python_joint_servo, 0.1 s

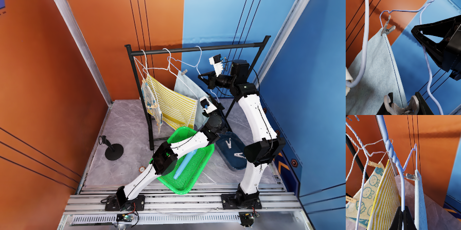R joints 10 111 128 -30 -45 1, 487 -94 445, 56 81 -17, 80 -58 -17, 3. L joints -60 144 135 46 -72 -6, 423 -135 358, 95 23 19, 6 -77 64, 31. Camera -129 54 877, 64 -1 -77, -1 -100 0
right.servo_j([0.180, 1.940, 2.227, -0.530, -0.789, 0.020])
right.gripper.move(0.003)
left.servo_j([-1.056, 2.520, 2.360, 0.795, -1.264, -0.099])
left.gripper.move(0.031)

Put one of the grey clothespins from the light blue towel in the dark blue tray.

right.servo_j([0.180, 1.958, 2.257, -0.553, -0.790, 0.008])
right.gripper.move(0.000)
left.servo_j([-1.050, 2.535, 2.388, 0.785, -1.261, -0.115])
left.gripper.move(0.016)
